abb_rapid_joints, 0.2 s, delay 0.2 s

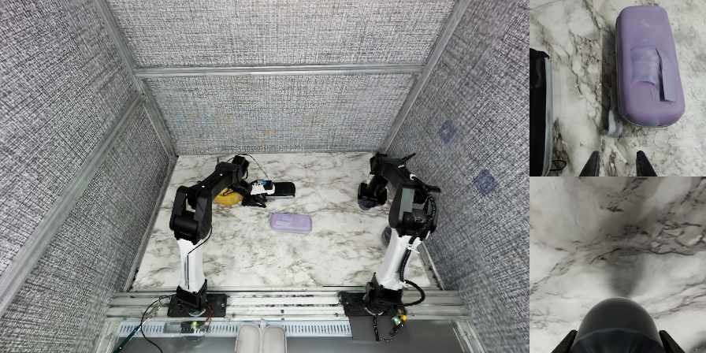R joints -12 119 93 -65 0 8, 383 -381 54, -1 0 -100, -33 -94 0, 57. L joints -17 119 92 -56 43 77, 364 70 98, -11 -68 -72, -99 13 3, 26. Camera -144 50 885, 64 2 -77, 0 -100 -2
T_ROB_R: MoveAbsJ [-11.8,118.7,92.9,-64.5,-0.2,7.7], vmax, fine, tool0;
T_ROB_R: g_MoveTo 57.2;
T_ROB_L: MoveAbsJ [-17.1,118.6,92.2,-55.9,43.1,76.7], vmax, fine, tool0;
T_ROB_L: g_MoveTo 26.0;

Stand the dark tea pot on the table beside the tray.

T_ROB_R: MoveAbsJ [-11.7,119.8,90.4,-60.6,-0.8,7.8], vmax, fine, tool0;
T_ROB_R: g_MoveTo 50.7;
T_ROB_L: g_MoveTo 26.3;
